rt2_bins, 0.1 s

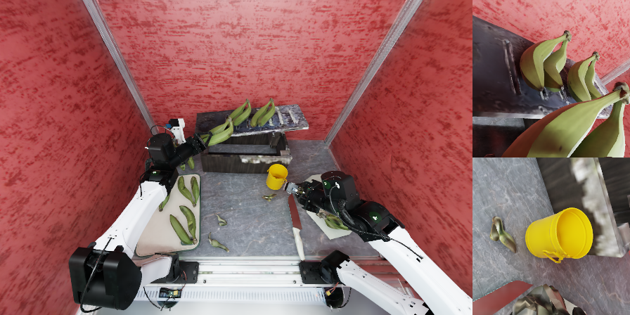R 242 -180 249, 67 31 -67, 74 -34 58, 26. L 414 178 356, 81 -58 -9, -36 -60 72, 61. Camera -51 59 797, 63 -1 -77, 0 -100 1

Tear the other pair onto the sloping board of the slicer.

0 130 125 122 124 125 123 211 135 132 130 130 129 136 114
